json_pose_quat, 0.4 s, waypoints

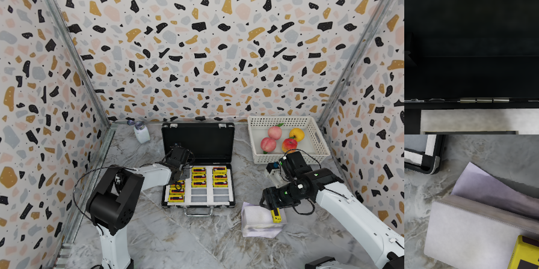R 224 -186 140, 18 32 -93, 26 -93 -27, 59. L 428 156 35, 62 3 -79, 3 -100 -1, 59. Camera -126 47 873, 67 0 -74, 1 -100 0
{"right": {"position": [0.224, -0.186, 0.140], "rotation": [0.152, -0.976, -0.116, -0.109], "gripper": 0.059}, "left": {"position": [0.428, 0.156, 0.035], "rotation": [0.011, -0.945, -0.013, -0.327], "gripper": 0.059}}

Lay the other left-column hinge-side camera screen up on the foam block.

{"right": {"position": [0.234, -0.141, 0.167], "rotation": [0.327, -0.882, -0.236, -0.245], "gripper": 0.060}, "left": {"position": [0.363, 0.129, 0.112], "rotation": [-0.124, -0.941, -0.081, -0.305], "gripper": 0.047}}
